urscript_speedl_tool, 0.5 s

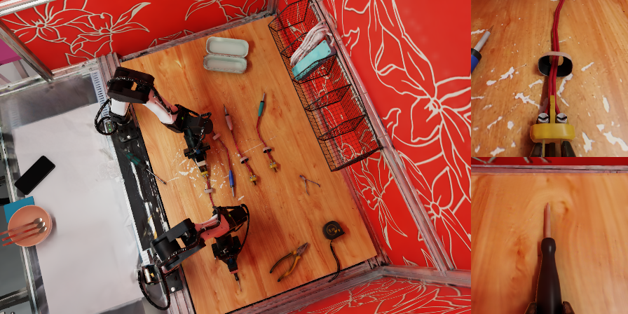R -5 1382 -34, 25 62 -74, -95 -1 -32, 18. L -120 1380 325, 27 51 -82, -95 -1 -32, 14. Camera 1400, 1 97 26, 100 -1 0

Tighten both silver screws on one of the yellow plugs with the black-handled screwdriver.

speedl(in_tool([0.061, 0.051, -0.150, 0.24, -0.16, -0.45]), a=5) # right
rq_move(244) # right
speedl(in_tool([0.018, 0.006, -0.011, 0.13, -0.18, 0.30]), a=5) # left
rq_move(234) # left
